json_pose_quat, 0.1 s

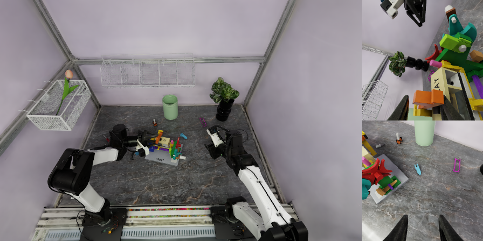R 291 -211 187, 68 41 -61, 52 -86 1, 44. L 335 72 173, 18 -98 -10, -34 4 -94, 38. Camera -117 -55 878, 63 -1 -77, -2 -100 0
{"right": {"position": [0.291, -0.211, 0.187], "rotation": [0.115, -0.863, -0.243, -0.429], "gripper": 0.044}, "left": {"position": [0.335, 0.072, 0.173], "rotation": [0.053, 0.189, -0.718, 0.668], "gripper": 0.038}}

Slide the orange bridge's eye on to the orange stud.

{"right": {"rotation": [0.116, -0.863, -0.242, -0.428], "gripper": 0.043}, "left": {"position": [0.336, 0.071, 0.177], "rotation": [0.044, 0.175, -0.719, 0.671], "gripper": 0.043}}
